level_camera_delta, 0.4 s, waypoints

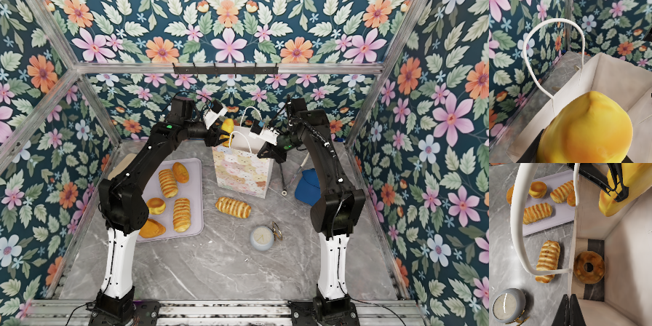R 55 626 540, -68 72 12, 20 2 98, 2. L -59 611 636, 87 37 31, 35 -4 -94, 49. Camera 893, 0 78 63, 100 0 0

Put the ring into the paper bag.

R500500500500500500498 L501494502504500499457
